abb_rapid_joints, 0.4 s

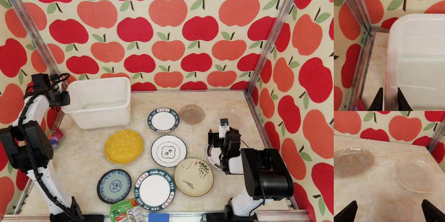R joints -2 90 19 51 0 -8, 385 -316 81, 94 -4 -35, 1 -99 14, 94. L joints 19 116 102 -34 8 8, 526 459 170, 67 9 -74, 13 -99 1, 20. Camera -140 -54 858, 64 0 -76, -1 -100 -1
T_ROB_R: MoveAbsJ [-1.8,90.4,19.4,50.6,0.3,-7.9], vmax, fine, tool0;
T_ROB_R: g_MoveTo 93.8;
T_ROB_L: MoveAbsJ [19.0,115.7,101.7,-34.2,8.1,7.9], vmax, fine, tool0;
T_ROB_L: g_MoveTo 20.5;

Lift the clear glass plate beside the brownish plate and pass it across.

T_ROB_L: MoveAbsJ [18.8,115.0,101.2,-34.2,7.8,8.0], vmax, fine, tool0;
T_ROB_L: g_MoveTo 21.8;
